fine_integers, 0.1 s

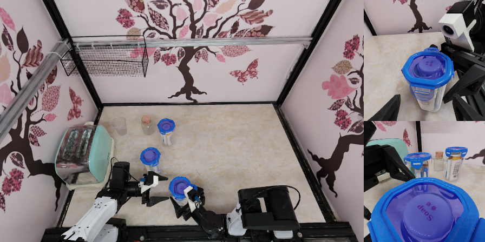R 146 63 103, 78 62 -10, 62 -78 -5, 87. L 153 125 133, 8 -97 -23, -99 -7 -8, 72. Camera -124 55 875, 64 0 -77, -2 -100 -1
14615,6285,10283,-19384,-6252,-17161,8699,15292,12485,13264,14083,-13965,11976,7185

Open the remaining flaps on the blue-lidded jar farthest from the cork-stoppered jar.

14407,5886,8466,-19828,-7055,-17243,6398,15282,12484,13278,14088,-13956,11969,7184
